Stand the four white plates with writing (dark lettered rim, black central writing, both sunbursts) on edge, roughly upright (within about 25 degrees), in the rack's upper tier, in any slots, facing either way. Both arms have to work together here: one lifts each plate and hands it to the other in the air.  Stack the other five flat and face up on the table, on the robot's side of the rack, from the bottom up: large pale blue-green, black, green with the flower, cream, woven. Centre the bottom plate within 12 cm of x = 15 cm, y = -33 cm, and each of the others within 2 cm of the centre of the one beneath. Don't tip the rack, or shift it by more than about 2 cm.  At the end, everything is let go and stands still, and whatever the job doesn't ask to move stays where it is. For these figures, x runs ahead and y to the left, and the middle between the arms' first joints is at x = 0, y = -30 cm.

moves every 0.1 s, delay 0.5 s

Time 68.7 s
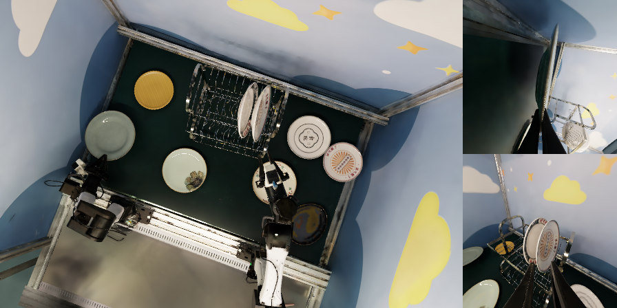C586 R524750271472510596596493528025 L362844275530531590498405533005

R499545498483500502500 L496471507516506508496
R500545498483500502500 L497471506515506508496
R500545498483500503500 L497472506515506508496
R499545498483500503500 L497472506515506508496
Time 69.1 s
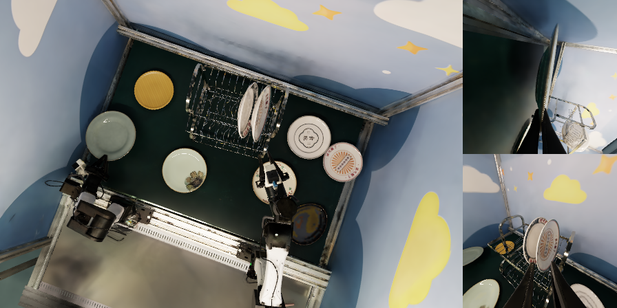C586 R524750271472510596596494528025 L362844275531531590498406533005

R499545498483500503500 L496471507515506508496
R500545498483500503500 L496471507515505508496
R500545498483500503500 L496471507515505508496
R500545498483500503500 L496471507515505508496
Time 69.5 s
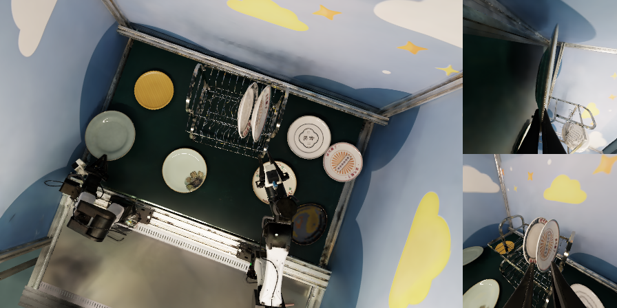C586 R524750271472510596596494528025 L362844275530530590498405533005

R499545498483500503500 L497471506515506508496
R499545498483500503500 L497472506515506508496
R499541498484500502500 L497472506515506508496
R499536498486500502500 L496471507515506508496
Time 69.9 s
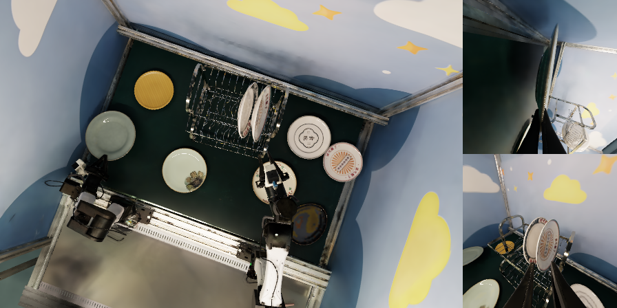C586 R524750270472510596596494528025 L362844275530530590498405533005

R499535498486500502500 L496471507515506508496
R499534498486500502500 L496471507515505508496
R500534498487500502500 L496471507516505508496
R500534498487500502500 L496471507516505508496
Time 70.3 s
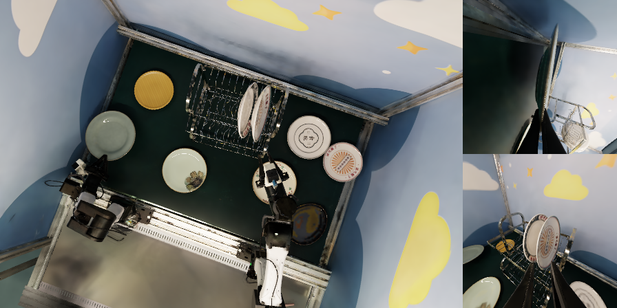C586 R524753271472513595596495529025 L362844275531530590498405533005

R499533498487500502500 L496472506515506508496
R499533498487500502500 L497472506515506508496
R499533498487500502500 L498472506515506508496
R499533498487500502500 L496471506515506508496
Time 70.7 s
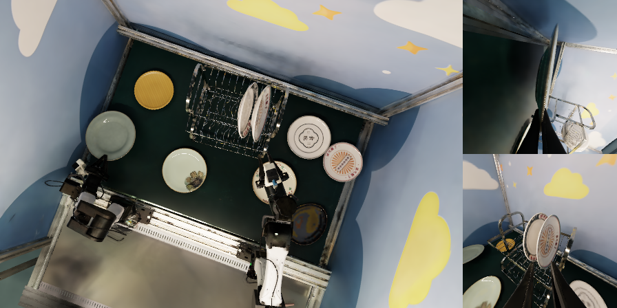C586 R524753270472514595596495529025 L362844275530530590498405533005

R499533498487500502500 L496471506515506508496
R499531498488500502500 L496471507515506508496
R500524498490500502500 L495471507516506508496
R499516498493500501500 L495470507516505509496
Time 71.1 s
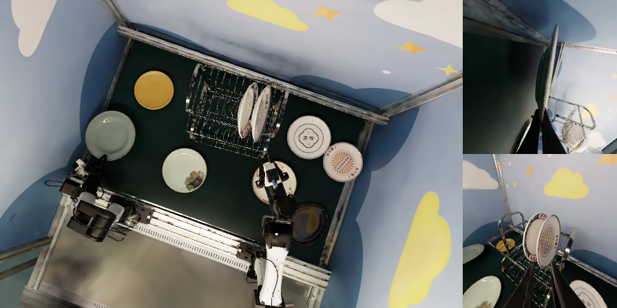C586 R524753270472514595596495529025 L362844275530530590498405533005

R499510498495500501500 L495470507516505509496
R500509499496500501500 L495471507516506509496
R500508499496500501500 L496471507515506508496
R500508499496500501500 L496471507515506508496
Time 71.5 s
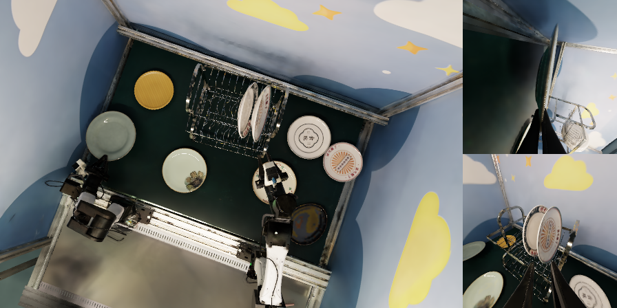C586 R524759270472520594596498529025 L362844274531531590498406533005

R500508499496500501500 L496471507515506508496
R500508499497500501500 L496471507515506508496
R500507499497500501500 L496471507515506508496
R503511498495501503500 L502467506513507508496
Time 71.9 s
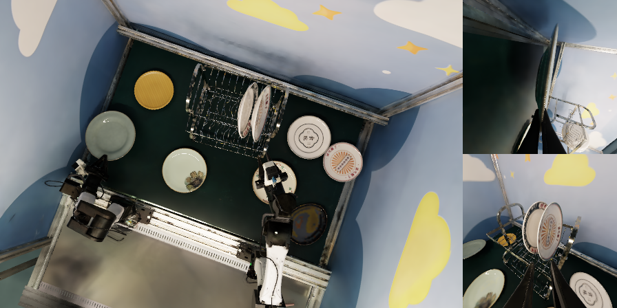C586 R524760270472521594596498529025 L362844275530530590498405532005

R508514498495503505500 L508463506510509507496
R515521497492505509500 L520455505505511507496
R520526496491507512500 L527452504501513507496
R520522496492507512500 L528456503499512505496
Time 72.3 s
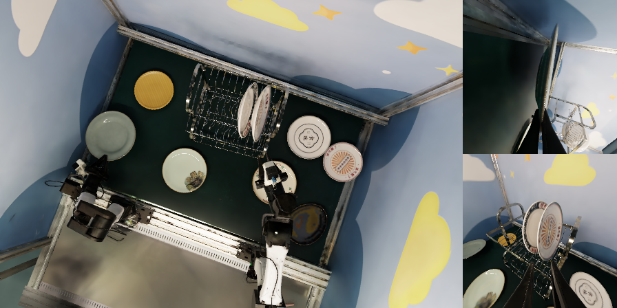C586 R524760270472521594596498529025 L362844274531531590498406533005

R520522495492507514500 L531461500495511502496
R520520495492507515500 L533464499491510500496
R520521495492507515500 L532462499491510501496
R521523495492508516500 L533460498493511501496
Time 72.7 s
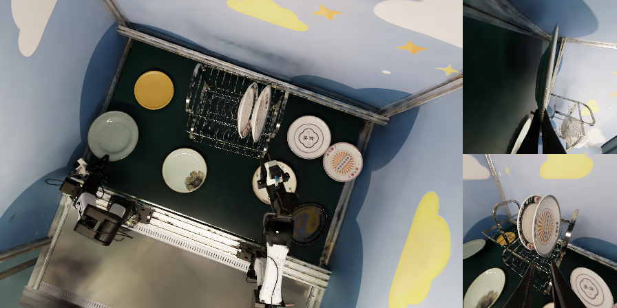C586 R529765270475525594597505524025 L368838274536533587502406535005

R522526495491508517500 L533462496493511501496
R519522496492507515500 L528467497496510502496
R521524496492508516500 L529471491499513503496
R523529496490509518500 L530473488502517504496
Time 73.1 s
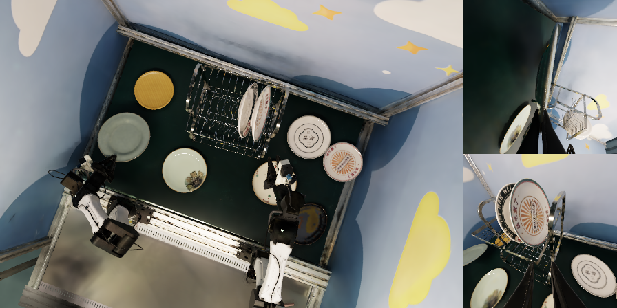C586 R536772269481530593597519514025 L380831273547545576507412547005

R519528497491507515500 L523475491505515504496
R520531498490507516500 L526474490508518504496
R521536499489507518500 L528475488509520504496
R519534499490507516500 L523475492511518505496
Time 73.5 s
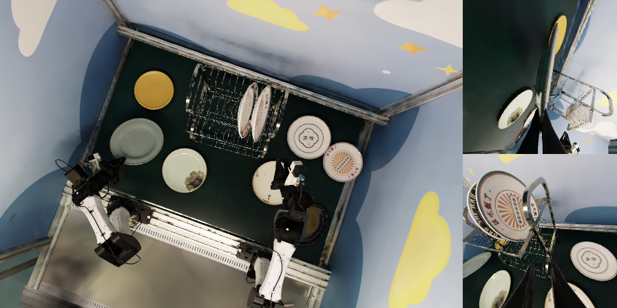C586 R544778267485534593595532504025 L391827269556554563513420558005

R519539499489507517500 L526474490511519504496
R519540499489507517500 L527475490511519503496
R518536499491507515500 L525476492511518503496
R519539500490508516500 L529478490511517500496
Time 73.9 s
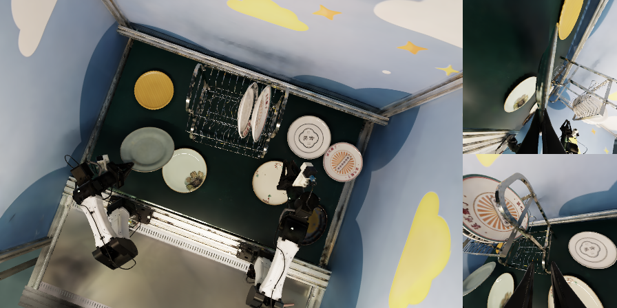C586 R552785266489538592589545492025 L399826263565559548523424561005

R519539500491508516500 L532480489511516499496
R519535500492507515500 L532481491511514498496
R519536499491507515500 L535486491511511495496
R517535500492507515500 L536491492510508493496
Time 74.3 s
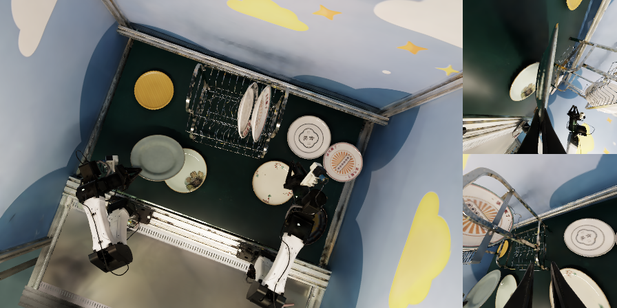C586 R559795265491545589580556479025 L408824257572561533538426556005

R517535500492507515500 L539493493510508492496
R512529500493505512500 L530486502511504492496
R513529499493506512500 L532482508512503491496
R514530499493506513500 L536481509514502489496
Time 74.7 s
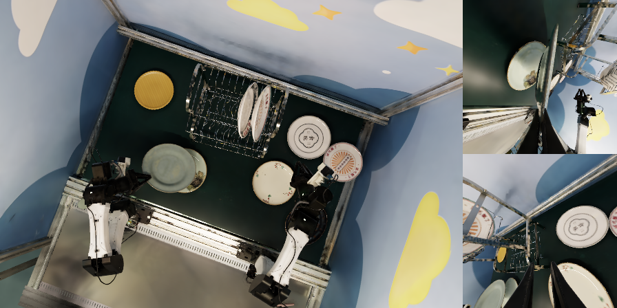C586 R566805265493551586570564468025 L418824250576562521548426546005

R517534499492507514500 L544481504516505488496
R513529499493506513500 L538477507515503487496
R513527500494505512500 L541471511516501485496
R514525500494506512500 L545468513517501483496
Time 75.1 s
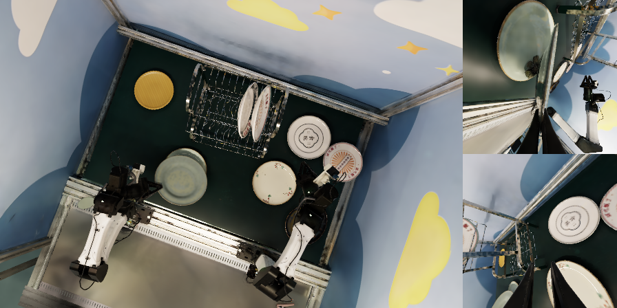C586 R571813265493555583560569459025 L428829241578562510552426543005

R518529500493507514500 L552470507518504482496
R515523501494506512500 L546467509516502481496
R515521502495506512500 L548464508516502479496
R516521501494506512500 L551462505517502478496
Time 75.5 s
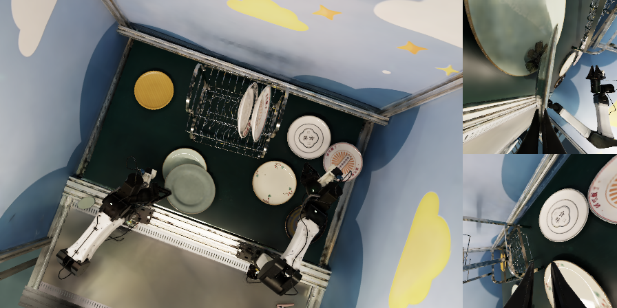C586 R576822264493560580549572451025 L436833235578562502557427538005

R519526501493507514500 L556463500517504478496
R514524500494505512500 L550458503516503477496
R511527499493505513500 L552455503515503476496
R510526500493505513500 L551456500515503476496
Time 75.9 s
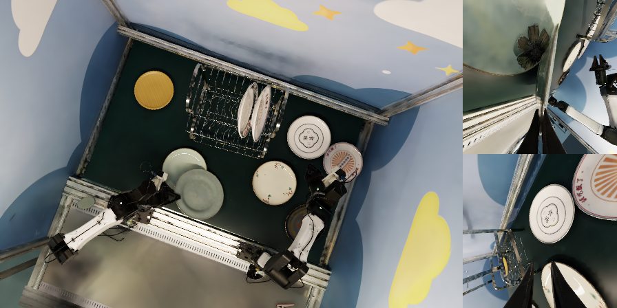C586 R581830263492564576538573443025 L445837230579562495560426530005

R512526502493505513500 L553456498515505476496
R510524500494505511500 L549455498513504476496
R504522502494504510500 L543457503511502477496
R501519504495503508500 L539459505510501478496
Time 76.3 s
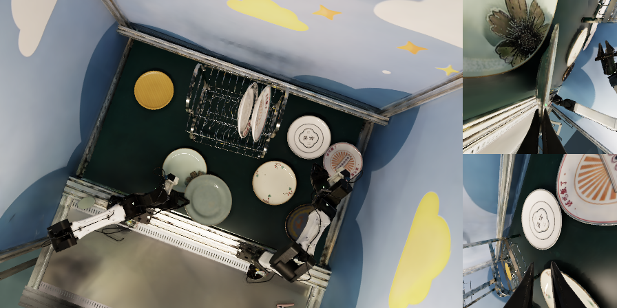C586 R587837263491567574527573437025 L454841225578562491562424520005

R501518507496502507500 L536461506509500478496
R500517507496501506500 L533463506509500479496
R500516506497501505500 L531464506509500480496
R500512505498501504500 L528463507508499481496
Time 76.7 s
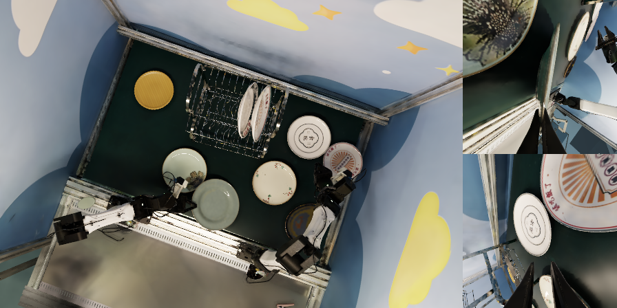C586 R591843264490569571518572433025 L462843220579560488561422511005

R498510506498500503500 L525465507508499481496
R497511507498500503500 L523468508507498482496
R496512509498499503500 L522470508507498482496
R496512508498499502500 L521470509507498483496
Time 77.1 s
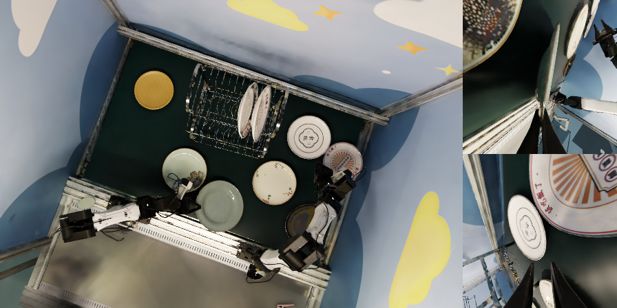C586 R592847265488570570513571431025 L465844219580558487559420508005

R497510506498499502500 L519469509507498483496
R498507504 L518469509507498484496
R498507503498500502500 L518468509507498484496
R498507503498500502500 L518468509506498485496
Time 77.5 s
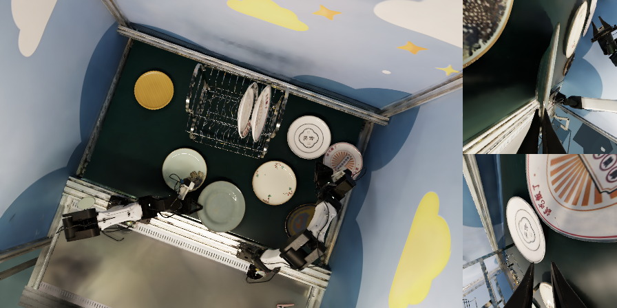C586 R592848266488570570512571431025 L467845219581557487558419507005

R498507503497500502500 L518468509506498485496
R497508502497500502500 L518468508506498485496
R497508502497500502500 L519468508506498485496
R497508502497500502500 L518468508507498485496
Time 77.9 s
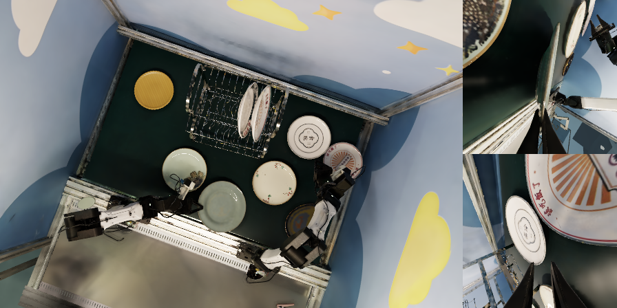C586 R592849267488570571512572431025 L467845219582556487557418507005

R497508501497500502500 L518468509506498485496
R497508501497499502500 L518468509506498485496
R498507501497499502500 L518468509506498485496
R498507501497500502500 L518468508506498485496
R498507500497500502500 L518468508506498485496
R497507499497500502500 L518468508506498485496
R497507499497500502500 L518468508506498485496
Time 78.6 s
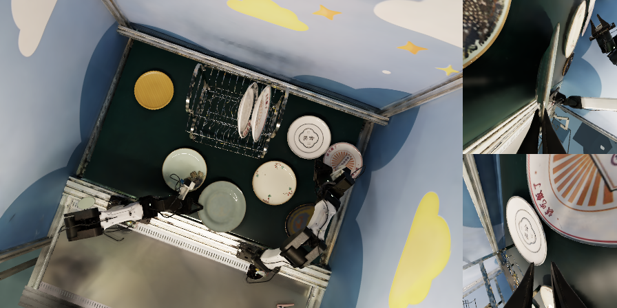C586 R591849268488570571512572431025 L467845219582556487557418507005

R497507499497500502500 L518468508506498485496
R497507499497499502500 L518468508506498485496
R497507499497499502500 L518469508506498485496
R497506499497499502500 L518468508506498485496
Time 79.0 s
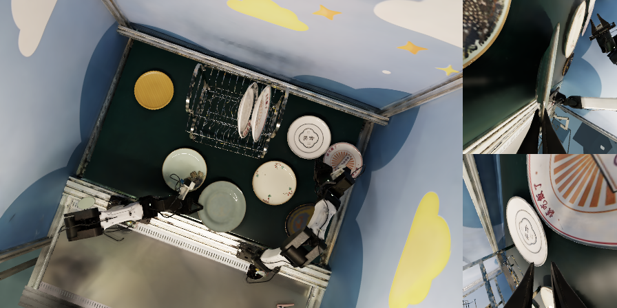C586 R592849268488570571512572431025 L467845219582556487557418507005

R498505499 L518469508506498485496
R498504499 L518469507506499485496
R498505499 L518469506505499485496
R497505499 L518469506505499485496
R498505499 L517469506505499485496
R497505499 L517469506505499485496
R498505499 L518469506505499485496
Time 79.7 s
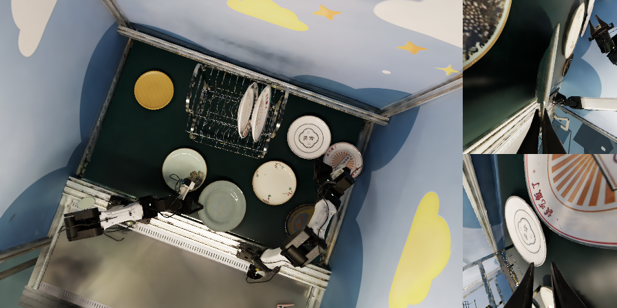C586 R592850268488570570511571431025 L467845220582556488557418506005

R498505499 L518469506505499485496
R497505499 L518469506505499485496
R498505499 L518469505505499485496
R498505499 L518469505505499485496
R498505499 L517469505504500485496
R498505499 L517469504504500485496
R498505499 L517470504504500486496
R498504499 L517470503504500486496
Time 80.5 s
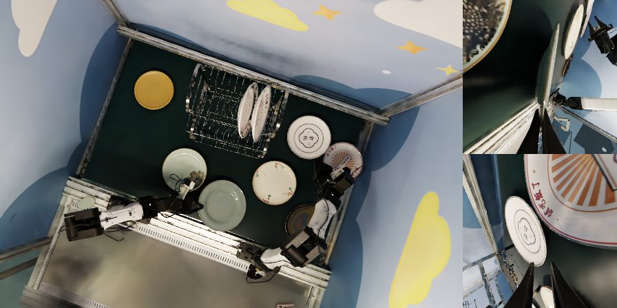C586 R592850268488570570511571431025 L467845220582556489557418506005

R498503500 L517469504504500486496
L517469504503500486496
L517469504503500486496
L517469504503500486496
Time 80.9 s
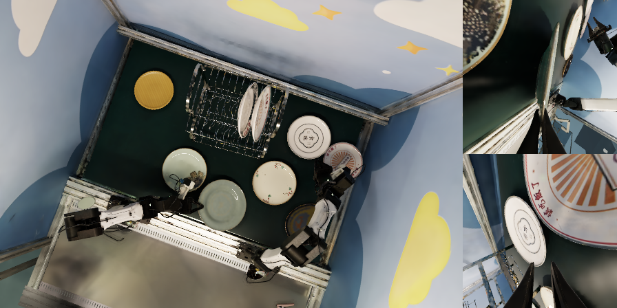C586 R592850268487571570511571430025 L467845220582556490557418506005

L517469504503500486496
L517469504503500486496
R500504505502500499500 L520475504503501486496
R500508510503500498500 L523480504503502487496
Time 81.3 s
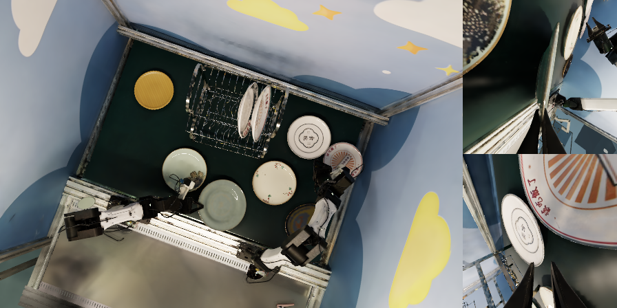C586 R591851268486571569511570430025 L467845220582556490557418505005

R499514516504501497500 L522493504502502488496
R499518520504501497500 L518503503502502490496
R499518520504502498500 L514505503501501490496
R500517518503502499500 L506510502501501493496
R502512515502503500500 L498514501500500497496
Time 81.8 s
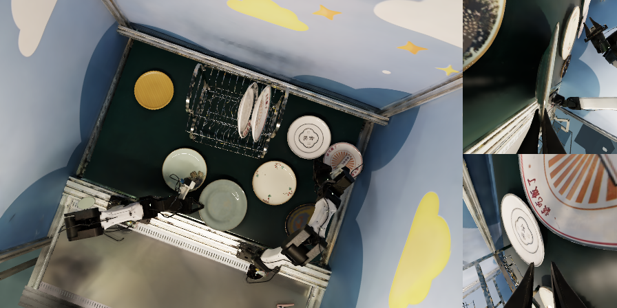C586 R591852269486571569512571430025 L469844221584553490554416504005

R503507514502503500500 L493517500500500501496
R504502510502502500500 L491519499499499504496
R502502505 L489522499499499506496
R501503501 L486526499499500509522
